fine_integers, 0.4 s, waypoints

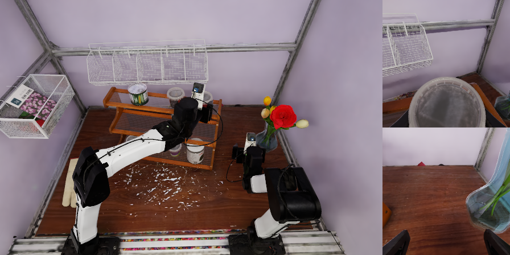R 383 -331 105, 93 -16 -34, -15 -99 7, 92. L 447 -124 335, 90 -41 -15, -42 -91 0, 61. Camera -143 -65 871, 65 -1 -76, -2 -100 0
38341,-33114,10494,24612,-1297,17125,9200,44674,-12365,33481,21434,-4631,18375,6144

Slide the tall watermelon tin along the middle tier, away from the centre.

38344,-33119,10512,24606,-1299,17132,9200,45229,-11883,33761,21293,-4500,18744,8152
